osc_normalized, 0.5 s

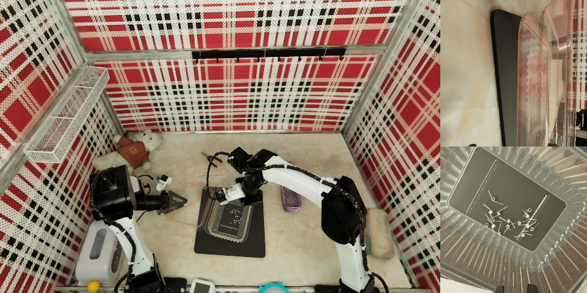R 276 21 111, -3 17 -98, 95 32 3, 17. L 295 261 49, 21 -90 -39, -9 -41 91, 48. Camera -148 64 899, 66 5 -75, 5 -100 -3

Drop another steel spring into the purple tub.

[-0.091, 0.195, -0.073, -0.020, -0.002, 0.238, 0.63, 0.000, 0.000, 0.000, 0.000, 0.000, 0.000, -0.01]
